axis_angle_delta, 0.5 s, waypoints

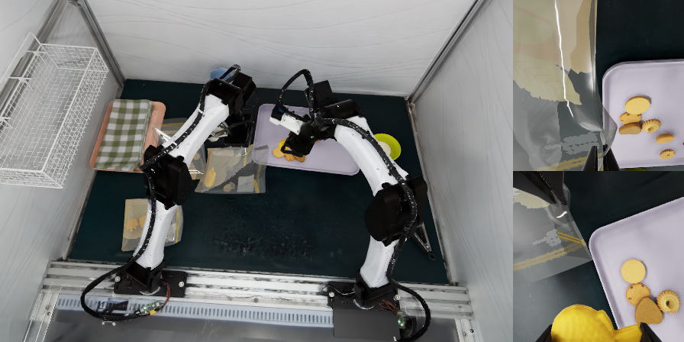R 392 -69 183, 19 48 -86, 92 -40 -3, 55. L 404 59 141, 0 -26 -96, 99 -12 4, 4. Camera -117 14 961, 47 1 -88, 6 -100 2

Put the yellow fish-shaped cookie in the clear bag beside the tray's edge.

right position: -7.6 5.1 1.4; rotation: 0.17 0.06 0.98 18.5; gripper: 5.2
left position: 0.0 0.0 0.1; rotation: -0.94 0.18 -0.30 0.1; gripper: 0.0
